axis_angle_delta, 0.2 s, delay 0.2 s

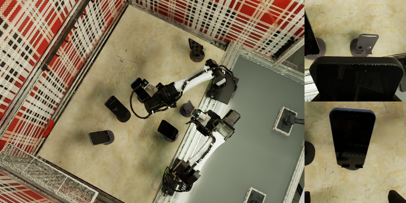R 310 -13 198, 54 -16 -83, -25 -97 2, 93. L 15 -2 243, 49 -22 -84, -15 -97 16, 72. Camera 125 331 1563, 11 -22 -97, -89 -46 0

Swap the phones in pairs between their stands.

right position: 0.0 0.0 0.0; gripper: 9.4
left position: -0.3 -0.4 -0.1; rotation: 0.64 -0.76 -0.15 5.3; gripper: 3.1
